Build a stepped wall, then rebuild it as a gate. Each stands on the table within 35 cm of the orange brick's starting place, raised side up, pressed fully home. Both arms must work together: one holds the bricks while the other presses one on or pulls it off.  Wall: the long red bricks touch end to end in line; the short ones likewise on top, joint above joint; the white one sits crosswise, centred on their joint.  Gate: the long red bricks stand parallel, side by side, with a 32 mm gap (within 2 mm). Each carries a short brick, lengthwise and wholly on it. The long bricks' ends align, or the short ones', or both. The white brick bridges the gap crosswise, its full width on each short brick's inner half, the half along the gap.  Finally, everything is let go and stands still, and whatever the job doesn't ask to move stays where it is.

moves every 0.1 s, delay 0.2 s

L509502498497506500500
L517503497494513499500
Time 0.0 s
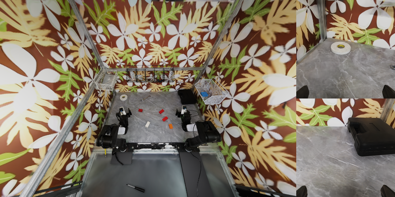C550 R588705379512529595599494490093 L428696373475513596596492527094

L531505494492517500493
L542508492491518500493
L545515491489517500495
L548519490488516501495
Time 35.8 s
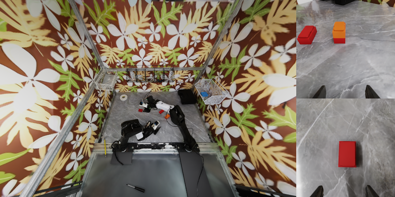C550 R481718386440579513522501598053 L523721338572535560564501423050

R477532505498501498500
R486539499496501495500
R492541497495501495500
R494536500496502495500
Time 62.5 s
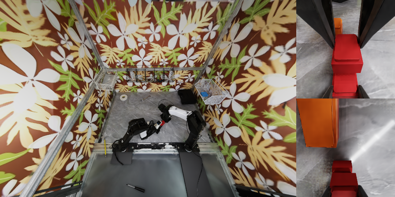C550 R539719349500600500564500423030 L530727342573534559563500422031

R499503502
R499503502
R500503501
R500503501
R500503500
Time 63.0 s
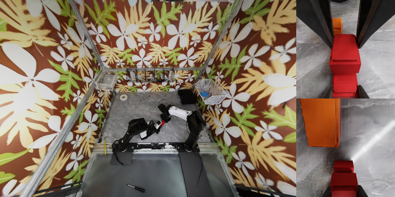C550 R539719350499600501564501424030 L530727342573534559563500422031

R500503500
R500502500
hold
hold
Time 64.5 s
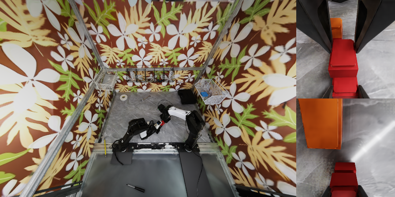C550 R538721350499600501565501424030 L530727342573534559563500422031

R500503496499501500490
R499503496499506500490
R499503496499501500490
R498503496499495500490
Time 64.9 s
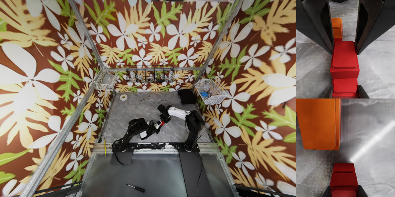C550 R538722349500600500565500424030 L530727342573534559563500422031

R498503495499498500490
R498504495499504499490
R499504494498501500490
R499505494498496500490
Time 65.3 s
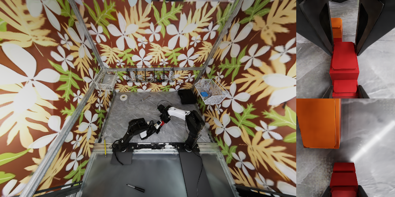C550 R538722349500600501564500423030 L530727342573534559563500422031

R499505493498499500490
R499506492497503500490
R500507492497500500490
R500508491497496500490
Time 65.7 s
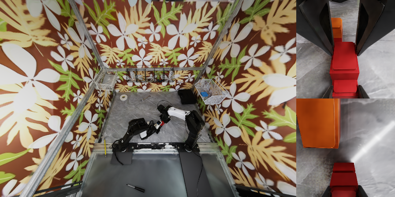C550 R538722349501600501564500423030 L530727342573534559563500422031

R501509491496498500490
R502510491496501499490
R503512491495501500490
R505513491493499501490
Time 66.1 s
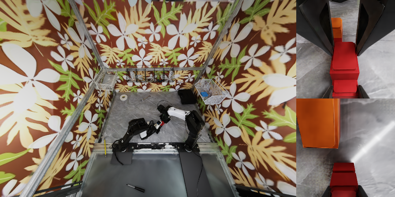C550 R538722349501600501564500423030 L530727342573534559563500422031

R506515490492499502490
R507516490491499503490
R506516489491499502490
R506516489492499501490
R506515489497499495490
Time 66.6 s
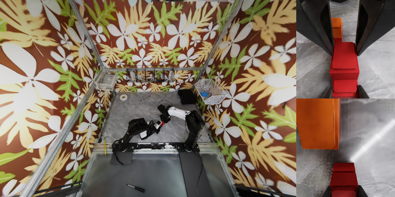C550 R538722349498600499564501423030 L530727342573534559563500422031

R506515490502499489490
R507515491502500489490
R508513491500500491490
R508513490494501499490
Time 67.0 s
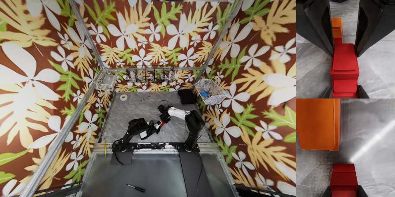C550 R538723349500600501565501424030 L530727342573534559563500422031

R507513490490501503490
R507512491492501502490
R505511490494500499490
R503506492496500499490
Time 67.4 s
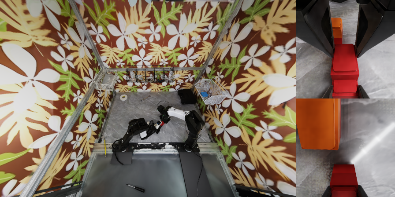C550 R538723349500600501564501424030 L530727342573534559563500422031

R502503495497500499490
R503503495497500499490
R503503495497500499490
R503503495497500499490
R503503495497500499490
R503503495497500499490
R503503495497500499490
R503503495497500499490
R503503496
R503503495
R503503495
R502502495
R502502495
R502502495
R503502495498500500523 L500499500500500500522
R503502496498500500524 L500499500500500500522
R503502496498500499521 L500498500500500499519
R498497503 L504489500501500496500
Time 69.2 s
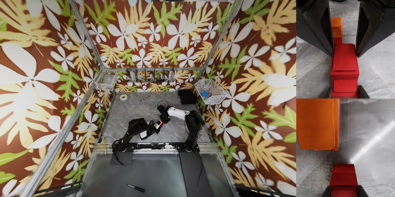C550 R539725347502600497564496424051 L528730342572537559563501422050

R495482509505500503500 L501487498501500497500
R495471509505500503500 L498484495502500497500
R495471509505500503500 L492474490502501497500
R494474510505500504500 L488465486502501496500
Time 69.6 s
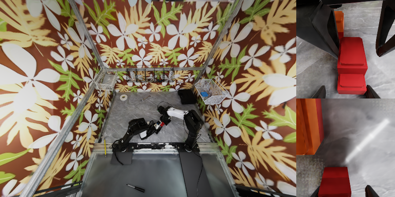C550 R540725345504600494564493424053 L528730342572537559563501423051

R495482508505500503500 L492456491503500495500
R496487507504500503500 L501449498504500492500
R494485508505493503500 L503440506505496491500
R492483508505486504500 L497437509504491492500
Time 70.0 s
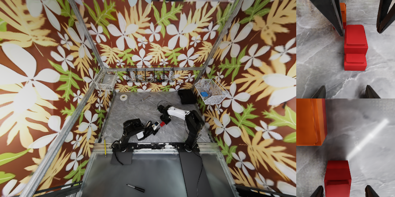C550 R540722346504600494564493424053 L521727338569543558563502422051

R491483508505484504500 L494442510503490493500
R490481507504483503505 L484454515503487493500
R488479506504481503505 L475467518502486495500
R486477505504480502500 L469472521502485495500
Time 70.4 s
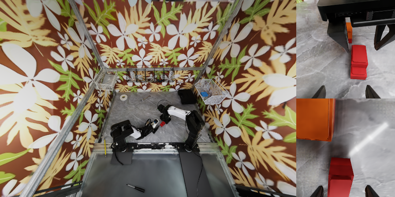C550 R539719346503600495573494432054 L518714339566542563568502427051

R485478503504480502500 L464472524502484494500
R486478502503480501500 L465470525503485493500
R487479502503480501500 L465471525503485492500
R490483502503485501500 L476473519504489492500
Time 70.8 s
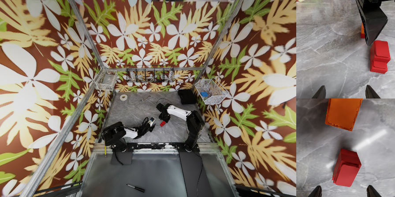C550 R535714347502600496584496446057 L505713344554547570578504437051

R489487501502485501506 L477473518505489492500
R488489501502484500506 L475473519505489492500
R484488502503482501500 L468471524505487492500
R485491503503485501500 L478470520506490491500
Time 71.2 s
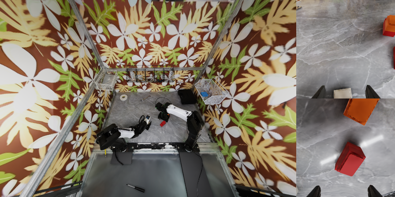C550 R533710347502600497591497459062 L494714349544550574585504447051

R485496503502485500500 L479472519506491492500
R484499503502484499500 L477474519506491492500
R480500503502482499500 L469473523506489493500
R483500503502485500500 L480472519507492492500
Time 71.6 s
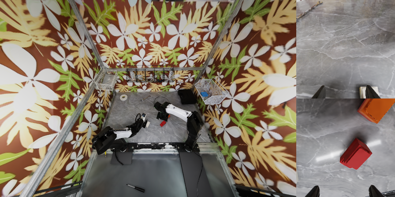C550 R530707346501600498596498471062 L484713353535552578590504457051

R483500504502485500505 L481472519507493493500
R483499504503485500505 L478473520507492493500
R479499503503482500500 L470471524507490494500
R482500503503485500500 L481469521509493494500
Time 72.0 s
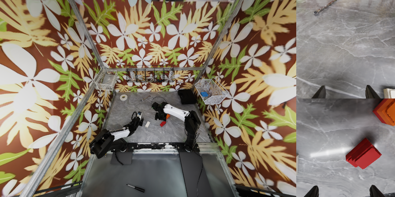C550 R525708346502600497599498487066 L471713358523555580596503471051

R482500503503485500500 L482468522509494494500
R482500504503485500500 L480467526510494494500
R479500504503483501500 L472464531510491494500
R482500504503486501500 L483461529512494495500
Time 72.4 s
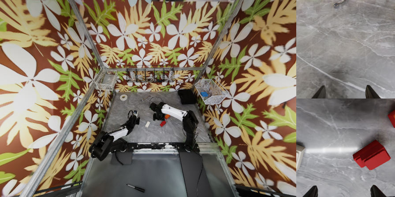C550 R521708345502600498600498500067 L461715360514558580598503480051

R482501504502485501506 L484461530512495496500
R481500503502484500506 L479463531512494496500
R477500503502482500500 L469465534511491497500
R481500502503485501500 L479465531512494497500
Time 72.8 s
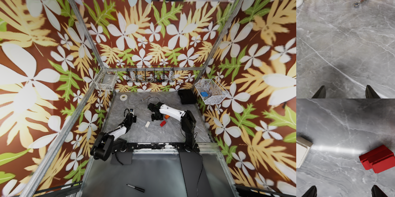C550 R516707346502600498599499515072 L449714365504560580600502493051

R482501502502485501500 L481464531512495498500
R482501502502484500500 L477464533512494498500
R478501503503482501500 L467463537512491499500
R481501502503485501500 L476464533512493499500
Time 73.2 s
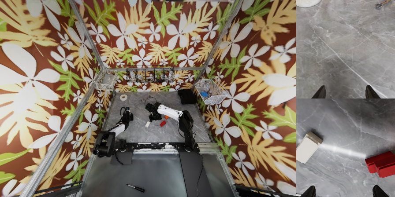C550 R511707345502600498596499529072 L439714369496562578600501504051

R482501501502484501505 L477464533512493500500
R480500503502483500505 L473465533512492500500
R476501503502482501500 L464465536511490500500
R474505501502478501500 L466465535511486500500
